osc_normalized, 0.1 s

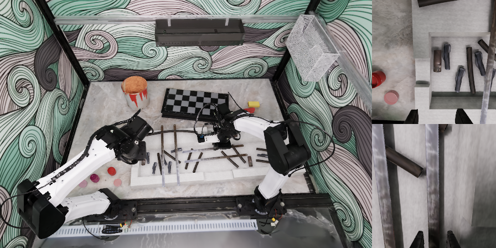R 267 -142 43, 1 26 -97, 100 8 3, 21. L 183 198 156, 28 1 -96, 5 -100 0, 36. Camera -180 21 918, 55 -3 -83, -4 -100 1

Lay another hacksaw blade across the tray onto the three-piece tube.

[0.000, 0.000, 0.000, 0.000, 0.000, 0.000, 0.55, 0.000, 0.000, 0.000, 0.000, 0.000, 0.000, 0.23]
